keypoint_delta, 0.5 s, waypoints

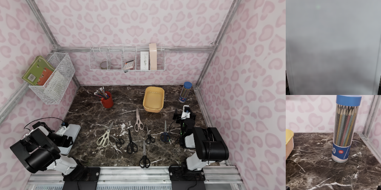R 277 756 479, 14 16 98, 99 -5 -14, 89. L -535 855 295, 3 99 16, 99 -1 -12, 89. Camera 885, -1 77 64, 100 1 0

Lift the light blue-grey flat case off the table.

R500500500 L498514500499500501499499502
